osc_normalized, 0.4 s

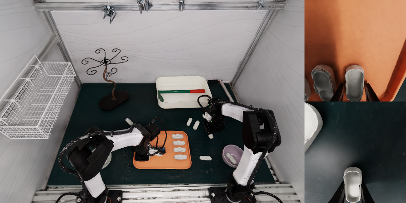R 326 -288 17, -1 0 -100, 18 -98 0, 23. L 191 111 20, 0 0 -100, -100 2 0, 34. Camera -142 77 865, 65 -3 -76, -3 -100 1

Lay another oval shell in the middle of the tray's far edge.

[-0.003, 0.003, 0.111, 0.000, 0.003, 0.006, 0.63, -0.001, 0.007, 0.118, 0.002, 0.000, 0.005, 0.30]
